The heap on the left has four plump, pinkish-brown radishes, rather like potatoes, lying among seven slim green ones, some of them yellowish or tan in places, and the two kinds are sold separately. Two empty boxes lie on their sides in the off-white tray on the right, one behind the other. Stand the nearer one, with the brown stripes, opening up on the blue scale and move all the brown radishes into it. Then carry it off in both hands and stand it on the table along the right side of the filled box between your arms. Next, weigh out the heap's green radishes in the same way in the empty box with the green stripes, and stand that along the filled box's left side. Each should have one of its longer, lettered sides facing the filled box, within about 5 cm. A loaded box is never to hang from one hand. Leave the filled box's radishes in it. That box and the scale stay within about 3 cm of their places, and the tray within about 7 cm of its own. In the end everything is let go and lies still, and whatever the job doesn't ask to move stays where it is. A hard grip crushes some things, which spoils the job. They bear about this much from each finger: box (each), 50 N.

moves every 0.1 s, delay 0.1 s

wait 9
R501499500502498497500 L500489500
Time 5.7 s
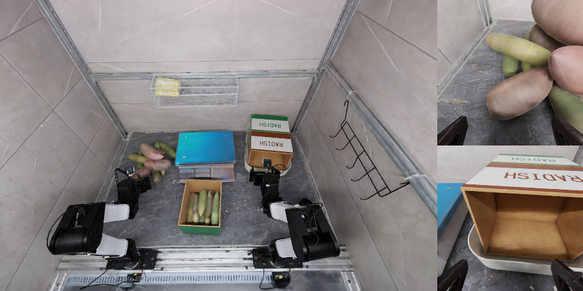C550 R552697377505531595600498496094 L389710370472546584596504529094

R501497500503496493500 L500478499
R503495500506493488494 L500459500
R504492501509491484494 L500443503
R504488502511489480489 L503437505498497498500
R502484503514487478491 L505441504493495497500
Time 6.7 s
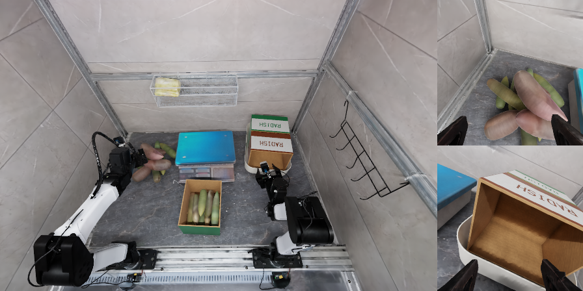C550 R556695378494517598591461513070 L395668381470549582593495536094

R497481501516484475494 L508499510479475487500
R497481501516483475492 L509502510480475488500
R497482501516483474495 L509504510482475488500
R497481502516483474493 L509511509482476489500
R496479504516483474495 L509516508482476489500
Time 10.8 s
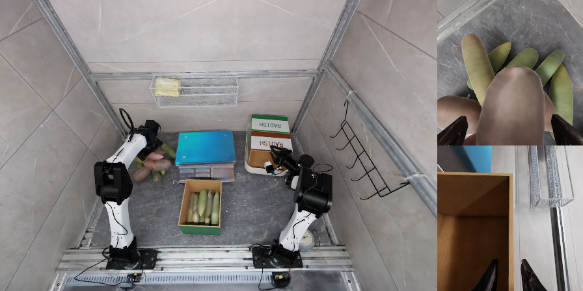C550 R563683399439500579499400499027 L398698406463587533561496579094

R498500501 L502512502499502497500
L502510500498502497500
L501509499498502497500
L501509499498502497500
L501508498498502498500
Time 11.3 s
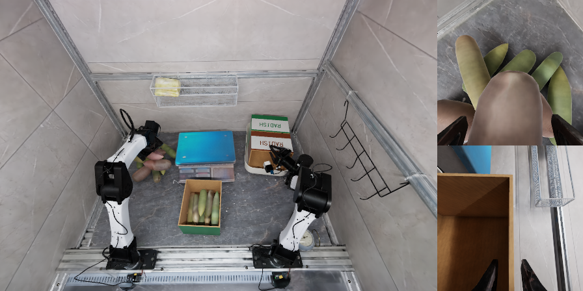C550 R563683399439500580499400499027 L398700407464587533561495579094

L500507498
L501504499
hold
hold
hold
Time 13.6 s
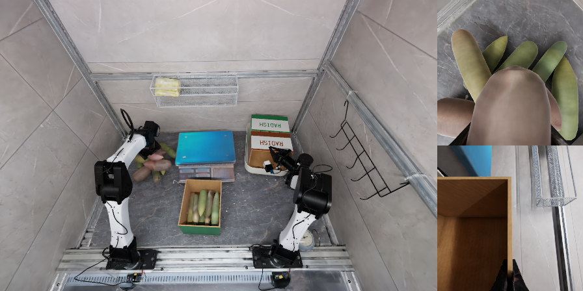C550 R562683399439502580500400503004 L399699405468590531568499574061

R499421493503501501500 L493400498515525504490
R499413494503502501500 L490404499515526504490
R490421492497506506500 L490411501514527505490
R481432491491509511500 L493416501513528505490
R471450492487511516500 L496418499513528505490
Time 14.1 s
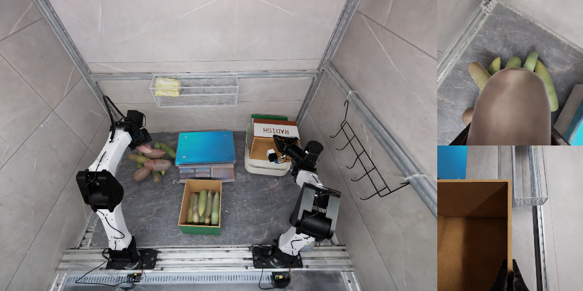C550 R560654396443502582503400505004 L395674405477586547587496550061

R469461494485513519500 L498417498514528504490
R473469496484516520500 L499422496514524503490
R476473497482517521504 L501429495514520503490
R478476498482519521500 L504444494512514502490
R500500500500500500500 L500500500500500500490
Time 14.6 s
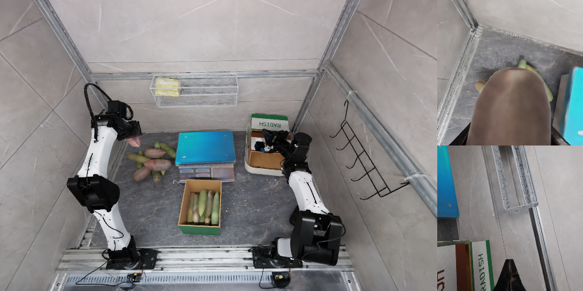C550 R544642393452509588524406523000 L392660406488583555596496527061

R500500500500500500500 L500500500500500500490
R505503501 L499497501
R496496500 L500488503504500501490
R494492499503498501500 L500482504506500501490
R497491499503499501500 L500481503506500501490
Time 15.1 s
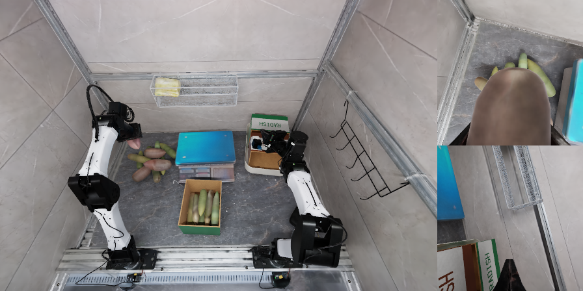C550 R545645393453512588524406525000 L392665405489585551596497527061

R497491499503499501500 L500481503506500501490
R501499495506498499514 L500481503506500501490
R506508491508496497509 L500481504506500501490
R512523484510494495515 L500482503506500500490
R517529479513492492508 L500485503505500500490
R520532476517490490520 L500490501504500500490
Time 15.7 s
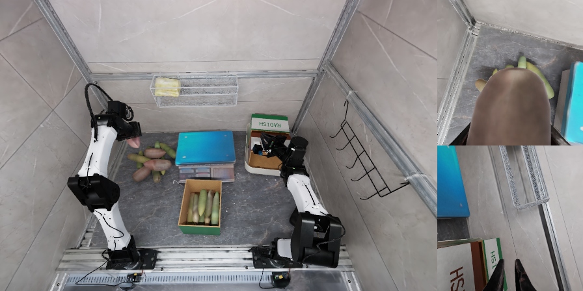C550 R547653391452511587522405525016 L392662406488584553596496527061

R519533474521487488514 L500491501503500500490
R518537479522486487517 L500492501
R516541482521486487510 L500492500
R512533488520487487508 L500493500
R508525492520488488500 L500494499
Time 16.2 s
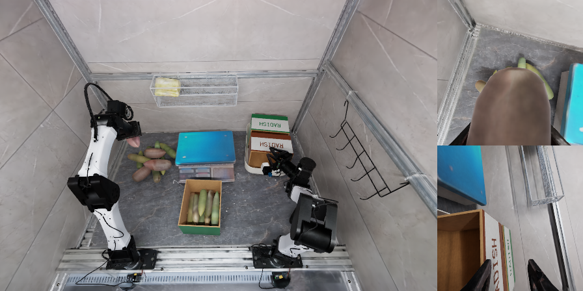C550 R558676384443505582510401513043 L392662406488584554596496527061

R505514496518490489500 L500494499
R503511498515492491500 L500495499
R501502497511495493500 L500497499
R500496497509497495500
R501493498507498497500
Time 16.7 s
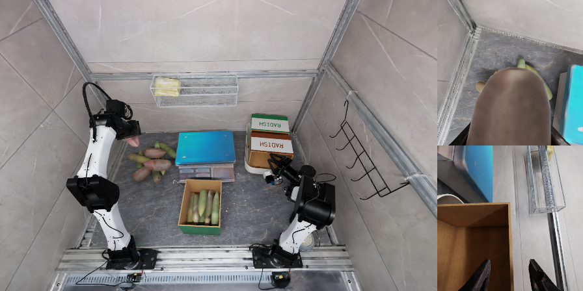C550 R559682384437499578502400501044 L392660406488583555596496527061

R502495498504499498500
R502499499
R503500499
R503500499
R502500500
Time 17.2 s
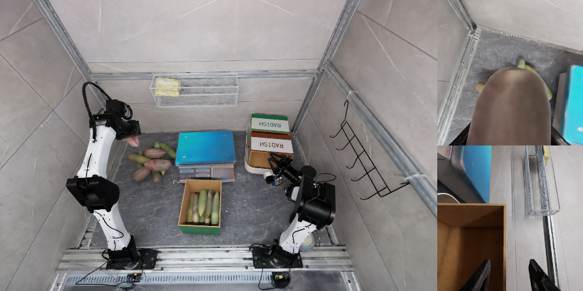C550 R560681384436498577500400497044 L392660406488583555596496527061

L500502500
L500502500
L500502500
R502501510500500500494
R503503520499501500494
R504504528499501500490
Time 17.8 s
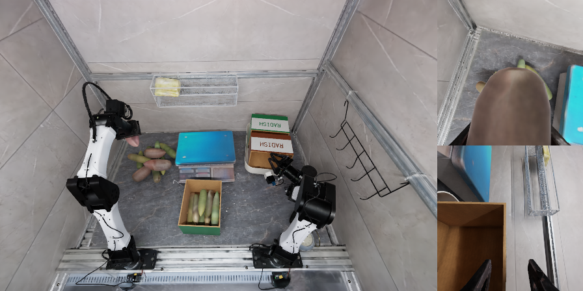C550 R561681386436497577500400496039 L392660406488583555596496527061

R504506531497503500493
R502507529497503500490
R501508528496503500494
R501508519496502501500
R500507511496502501500
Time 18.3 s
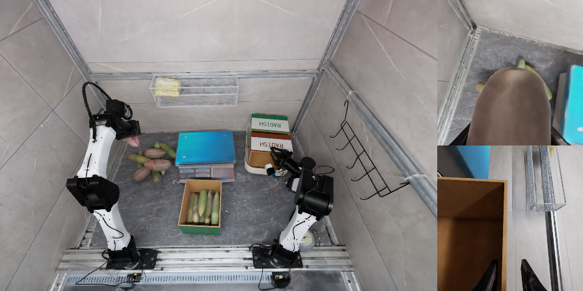C550 R563681396437498577499400496027 L392660406488583555596496527061

R498506504497502501500
R497505502
R497504502
R497504502
R497504501
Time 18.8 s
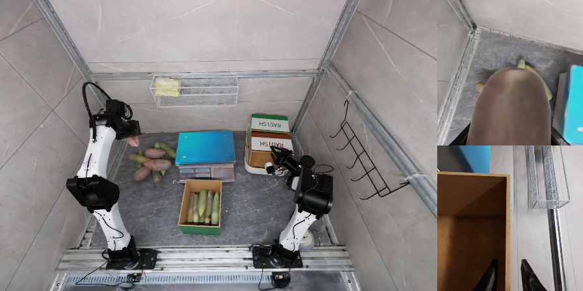C550 R563682397438499578499400498027 L392660406488583555596496527061

R498503500
R499503500
R500502499
R499502499
R499502499
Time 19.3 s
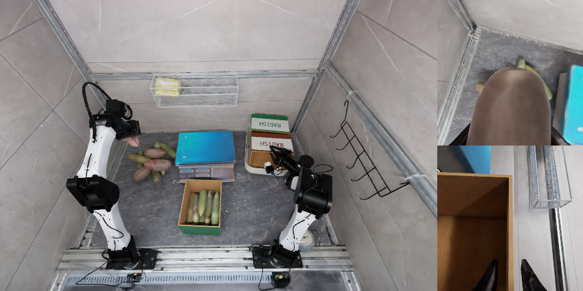C550 R563683398438499579499400499027 L392660406488583555596496527061

hold
hold
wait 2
R500500499500499500494
R500499499500499500494
R500499499500499500489
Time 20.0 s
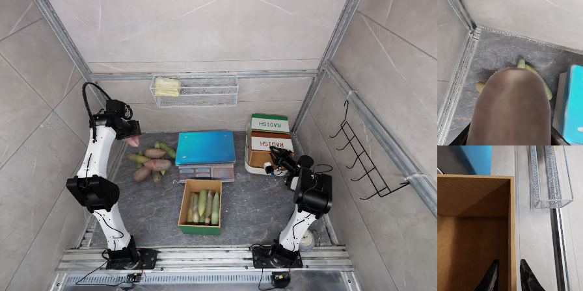C550 R563683398439500579499400499021 L392660406488583555596496527061

R500499499500499500489
R500499500500500500491
R500499500500500500493
hold
hold
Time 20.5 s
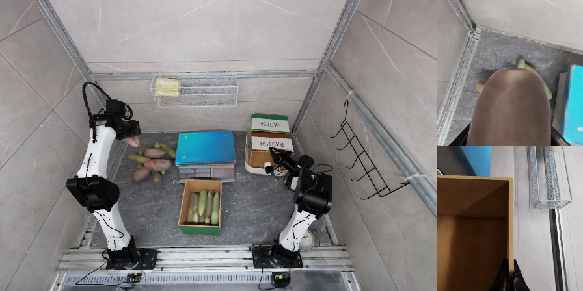C550 R562683397438500579499400499004 L392660406488583555596496527061

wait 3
R501500500500500500496
hold
hold
R501500500500500500504
hold
R500488499
R500476498499500501500
R500457496
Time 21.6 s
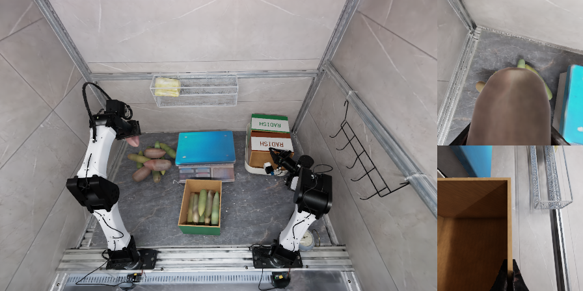C550 R562683397438501578500400502004 L392660406488583555596496527061

R500438495501501501500
R499420495503502500500
R498412495503503501500
R490421495498506506500
R483434495493510511500
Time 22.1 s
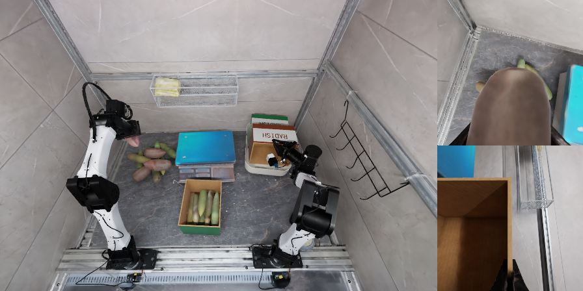C550 R562661395439501579502400503004 L392660406488583555596496527061

R473453497488513515500
R470463499486515517500
R474467501486518517500
R478466502487520518500
R480465502489521518500
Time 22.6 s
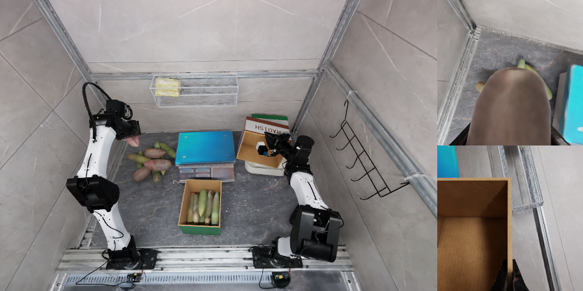C550 R548648393448508585519404521004 L392660406488583555596496527061

R481464502490521518500
R482466502491521519500
R483468503491522519500
R483471503491522520500
R483472503492522520500
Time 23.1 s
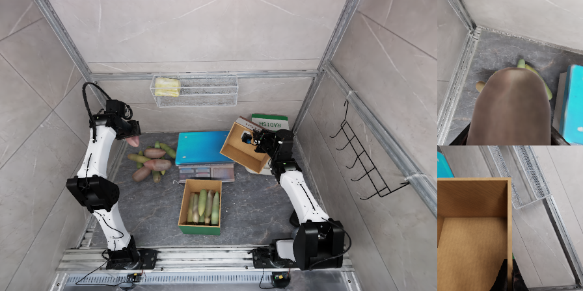C550 R534645393465522591544418537004 L392660406488583555596496527061

R484476505492522520500
R484483508492522521500
R483490511491521521500
R483494511490521522500
R481492511491521522500
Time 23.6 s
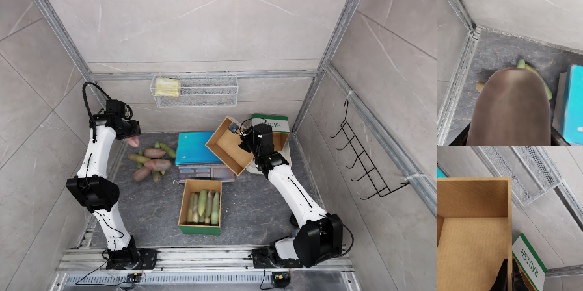C550 R524645394478534591563434540004 L392660406488583555596496527061

R480489510492521523500
R478489510493521523500
R478491510492521523500
R476497512492521523500
R474502513491521523500
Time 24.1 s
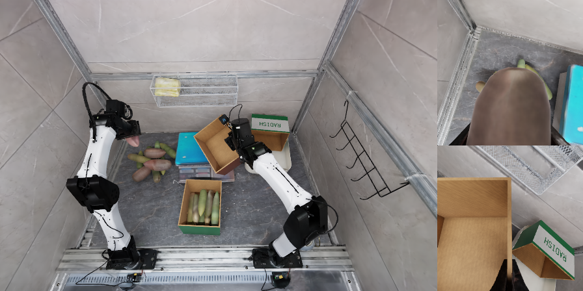C550 R512650397490550586584458534004 L392660406488583555596496527061

R471510516491521523500
R469516519491521523500
R467523523491520523500
R466528525491520523500
R468526525493518521500
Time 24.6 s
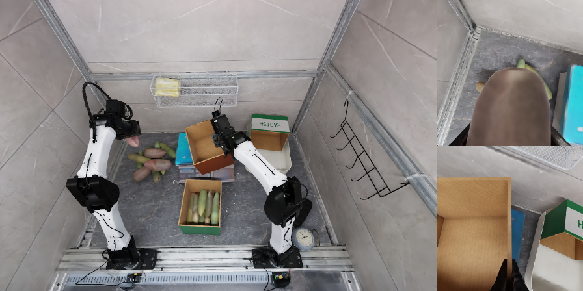C550 R500663403496565576596481521004 L392660406488583555596496527061

R470523523494517520500
R476516518498513516500
R481510515500510514500
R486509511502507510500
R487511511503504508500
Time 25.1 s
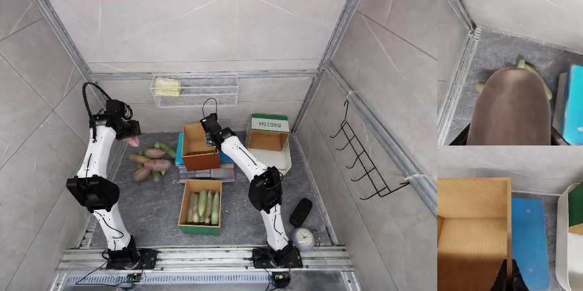C550 R494673408499572570600495507004 L392660406488583555596496527061

R488508511504502506500
R488506510505501505500
R490504510504501503500
R491503509504501503500
R492502508504501502523
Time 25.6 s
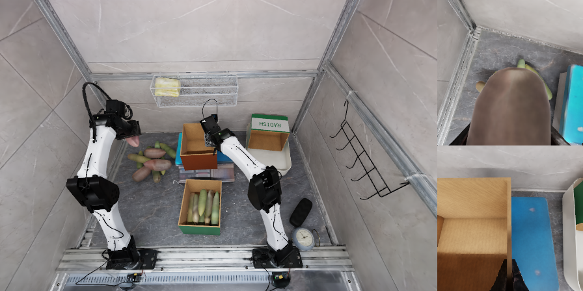C550 R492675408497572570600499505004 L392660406488583555596496527061

R492502508504501502523
R492502507504500502515
R496500505503501501500
R498501503
R499502501
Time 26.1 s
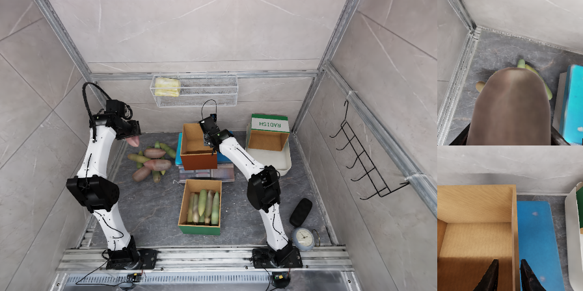C550 R491675410496569572600501504025 L392660406488583555596496527061

R499490494501500500500
R500477488503499500500
R500462481505499500500
R501446474507499500500
R507433469510497501500
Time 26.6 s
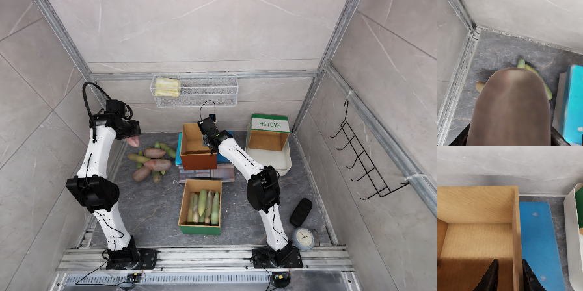C550 R489674409497568573600500504025 L392660406488583555596496527061

R515423468512496503500
R530433472513490504500
R539446477514483504500
R542463481513477504500
R542467488514474505500
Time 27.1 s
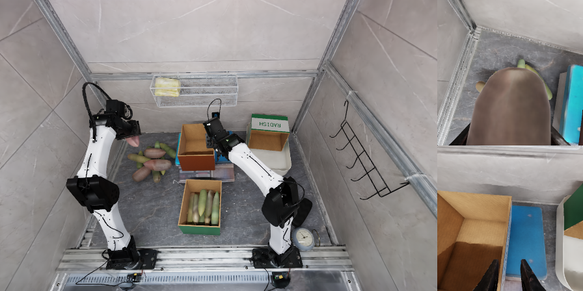C550 R499659396487561578599501516025 L392660406488583555596496527061

R535465490516470506500
R528463486517467506500
R526461484518466506505
R525461481518465505505
R524464479518465505500
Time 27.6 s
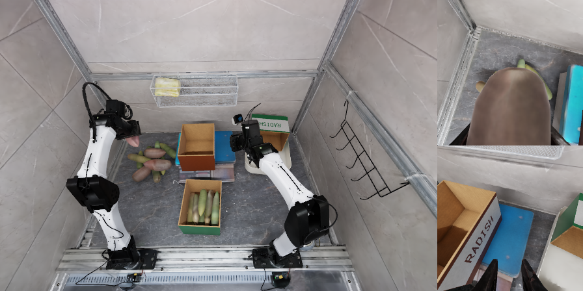C550 R517657394461552576590505542030 L392660406488583555596496527061

R523467476517465504500
R515470476515468504500
R508472476514472503500
R498474478511478502500
R494478481509485501500
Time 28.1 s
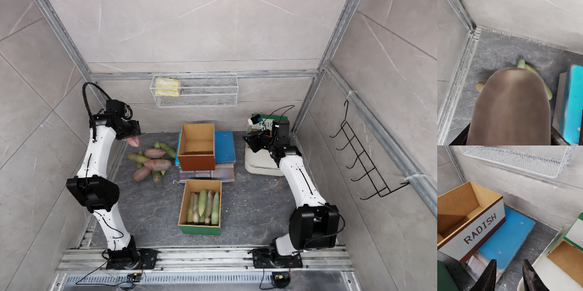C550 R528652391439541568575503566030 L392660406488583555596496527061

R493481484506489501500
R497482487505493501500
R499483488505495501500
R500483489504496500500
R501484490504497500500
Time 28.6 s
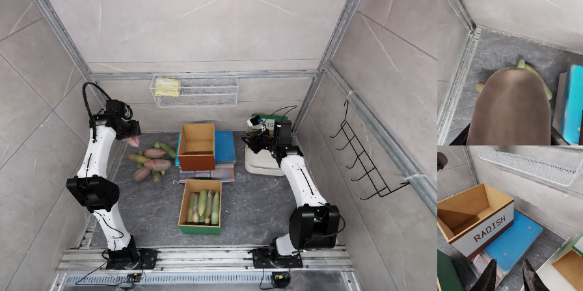C550 R526651389434539564570502571030 L392660406488583555596496527061

R501487493503498500500
R500490497
R500495500
R500498501
hold
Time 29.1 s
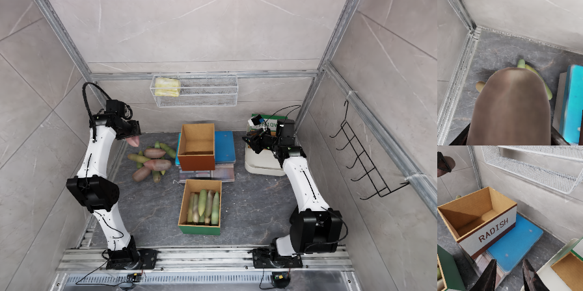C550 R526648387432537564568500573030 L392660406488583555596496527061

hold
L512499501501501499490
L524498501502503498490
L542495502504505497490
L557490502506506495490
L570482503509508494490
L574475502511507493490
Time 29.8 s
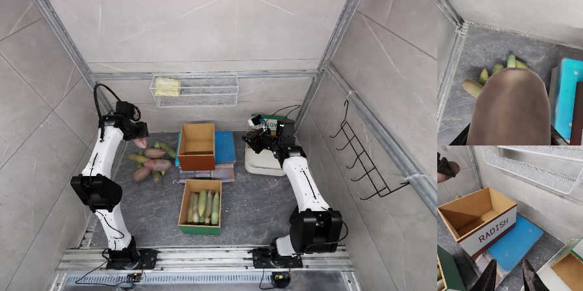C550 R526648387432537564568500573030 L403664407493584554597494522061

L574471501512507492490
L573470501512506491490
L573471501512506491490
L573470503513505491490
L573469506513505491490
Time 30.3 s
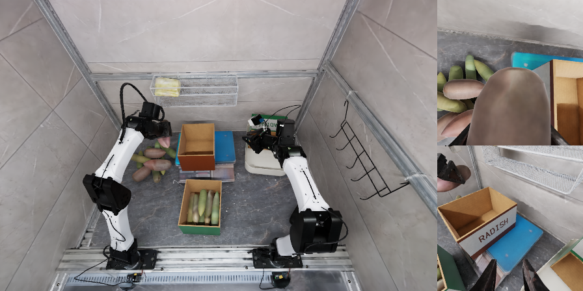C550 R526648387432537564568500573030 L434661407508580560599485508061

L573472509513505491490
L572480512511505491490
L571490512509505492490
L563503515509503494490
L554510516510502496490
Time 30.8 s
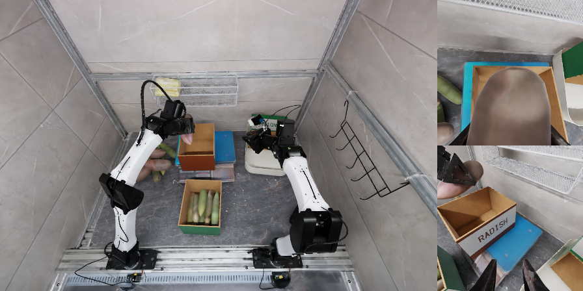C550 R526648387433537564569499573030 L463654407523571567597475494061

L534522519511500498490
L519532522511498500490
L508538516506498499490
L502524509505498498490
L503510503504499495490
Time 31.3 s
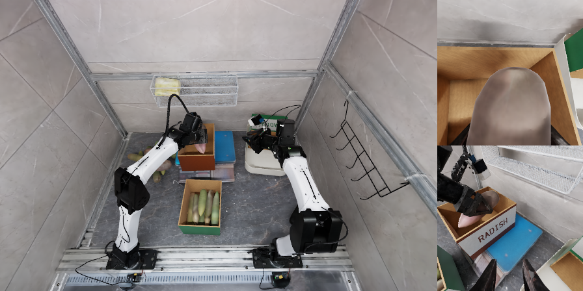C550 R526648387433537564569499573030 L475675409523572565597478490061

L503507498502500493490
L504510495498500493490
L506511494496500493490
L510511499495500493490
L513519501493499495490
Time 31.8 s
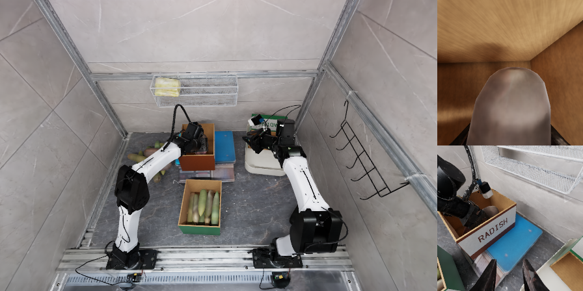C550 R526648387433537564569499573030 L475688407524577559597476492061

L514525503492499496490
L513530503491499498490
L510521500493500499490
L507509499496500499490
L506498500
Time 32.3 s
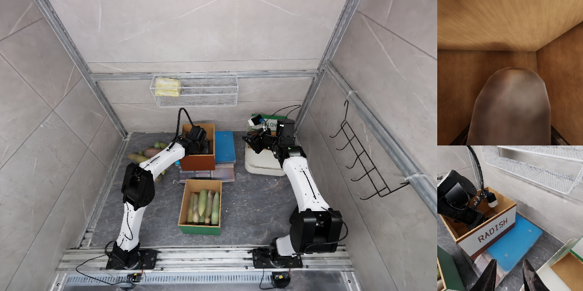C550 R526648387433537564569499573030 L477697407525581552596473495061

L506494501
L506495501
L505495501
L505496501
L503500501
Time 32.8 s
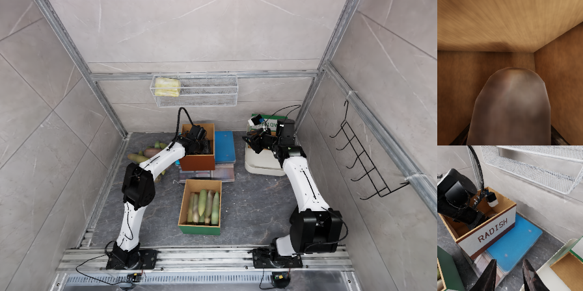C550 R526648387433537564569499573030 L478696407526581553596472495061

L501504499
L500505499
L500504499
L500502499
hold
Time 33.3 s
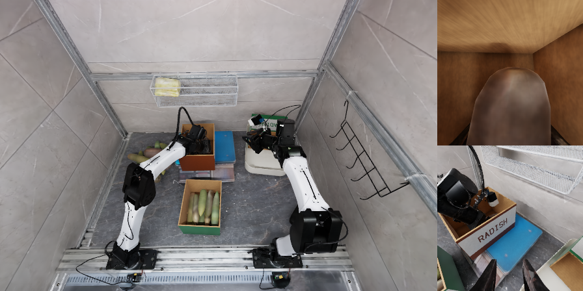C550 R526648387433537564569499573030 L478696408526581552596472496061

hold
L500500500500500500514
L500500500500500500511
L500500500500500500509
L499503498
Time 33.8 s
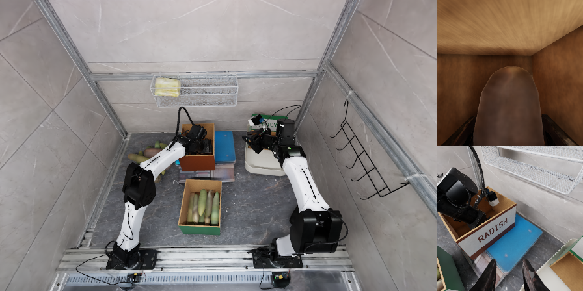C550 R526648387433537564569499573030 L479695408527580553596471495071

L497505496
L497506496
L496494494499500501500
L495482493501500501500
L493462491504499501500
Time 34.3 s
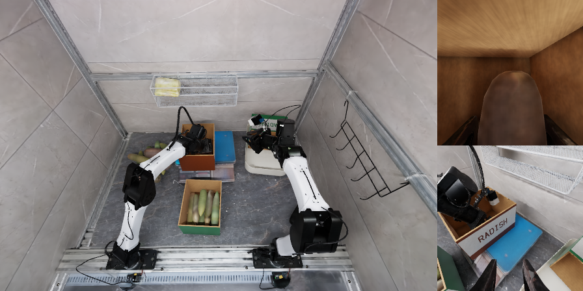C550 R526648387433537564569499573030 L479695408527580553596471495071

L491443489507499500500
L489421488510499500500
L489409488513499500500
L485408487513500501500
L480417483512501503500
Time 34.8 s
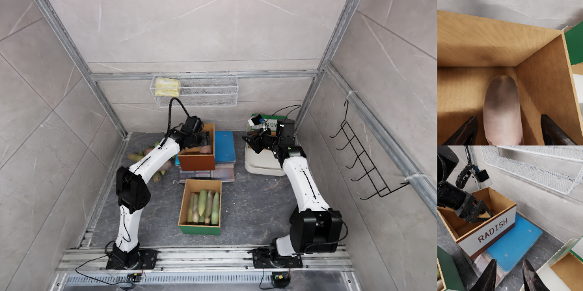C550 R526648387433537564569499573030 L477670406529572562594468493071

L465444481507509508500
L452465480504516513500
L445488481501522516507
L441503484499525517507
L447512483498528517508
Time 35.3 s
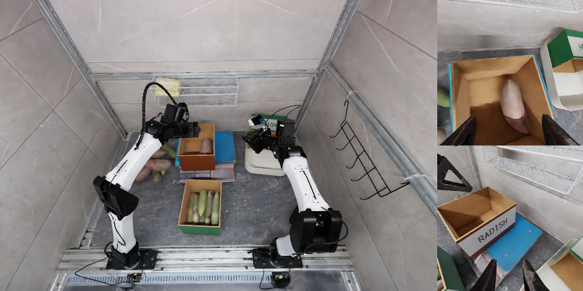C550 R526648387433537564569499573030 L463653402532570564595476479075

L455514481497531516500
L458512479497532515505
L457509478498533514500
L457509477498533514505
L458507477499533513500
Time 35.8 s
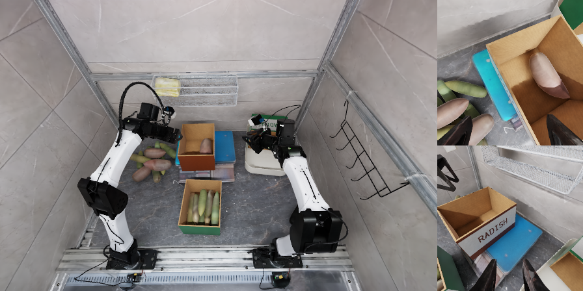C550 R526648387433537564569499573030 L440659398535580549586493450085

L462510478499534513505
L465518479497534513500
L470531481495533514500
L473541483493532514500
L476548484492532514500
